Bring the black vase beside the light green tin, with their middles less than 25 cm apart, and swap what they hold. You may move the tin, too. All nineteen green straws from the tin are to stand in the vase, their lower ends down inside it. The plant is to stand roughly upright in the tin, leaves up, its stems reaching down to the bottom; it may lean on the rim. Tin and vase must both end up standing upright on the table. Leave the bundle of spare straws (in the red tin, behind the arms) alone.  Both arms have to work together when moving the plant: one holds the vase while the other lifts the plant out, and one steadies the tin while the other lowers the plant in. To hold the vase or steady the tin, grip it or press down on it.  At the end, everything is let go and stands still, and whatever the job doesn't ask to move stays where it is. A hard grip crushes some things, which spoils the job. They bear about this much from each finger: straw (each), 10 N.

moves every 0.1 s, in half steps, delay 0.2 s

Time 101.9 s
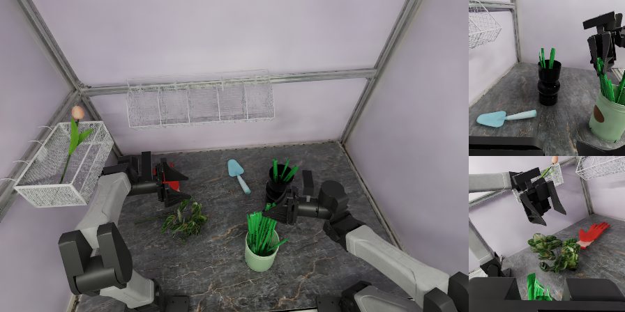C549 R518661332402508517519539590010 L458663351595513528528499404074

R520410507490496493500
R518414507489496491500
R509418509491498487500
R503424512491500483500
R499430518495504480500
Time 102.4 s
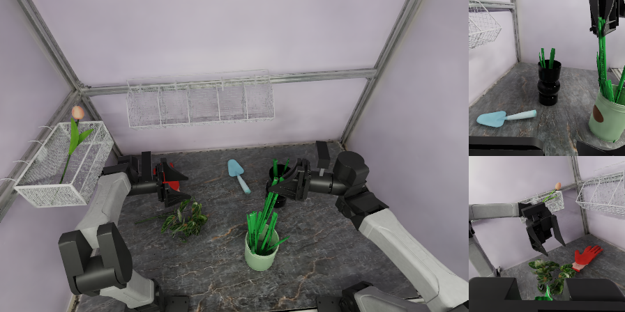C549 R520637337402506518519531593010 L458663351595513528528499404074

R494434526499508478500
R487456547504512474500
R478476563506512472500
R478510565500512474500
R484534557496512476500
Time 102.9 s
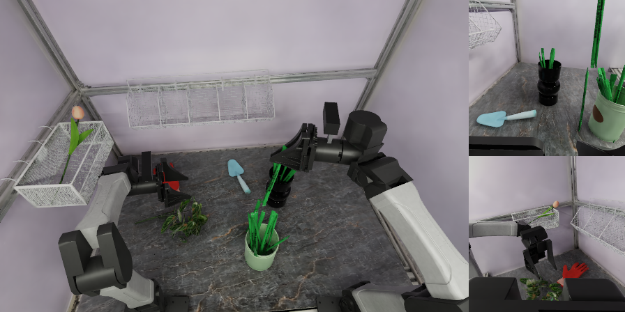C549 R518610346403510523524513596010 L458663351595513528528499404074

R489544539491510479500
R492536530493506483500
R493526522495504488500
R491522517495504490500
R491522515493504491500
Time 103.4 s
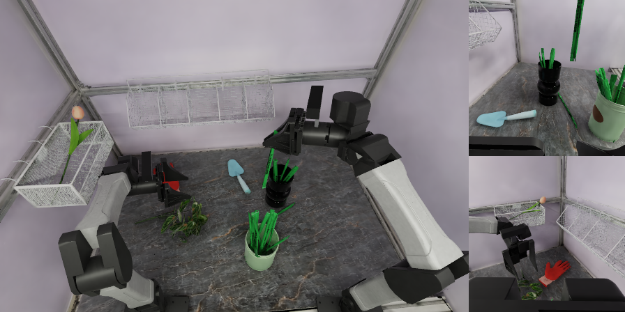C549 R516610355406518529530505595010 L458663351595513528528499404074

R489524515493502491500
R491526517493502491500
R491526513493502491500
R491528507490502493500
R492526501488502493500
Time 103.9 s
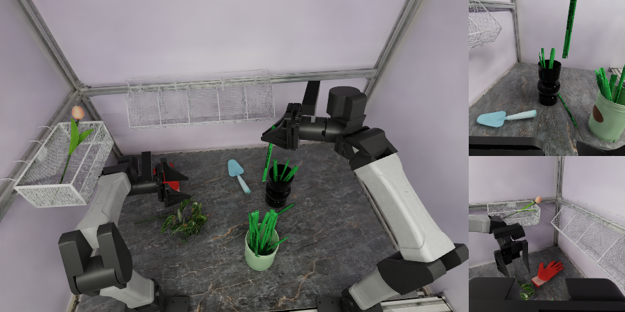C549 R515609359407519531532501595010 L458663351595513528528499404074

R494526500488500495500
R494526500488500495500
R494528500486500495500
R494528500486500495500
R494524500488500497500
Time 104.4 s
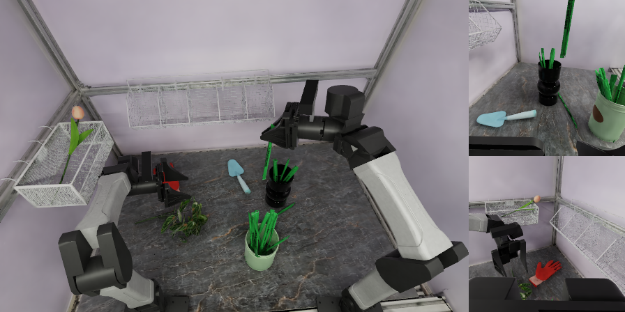C549 R514609359407520532532500595010 L458663351595513528528499404074

R498516498492500497500
R500508498
R500504498
hold
hold
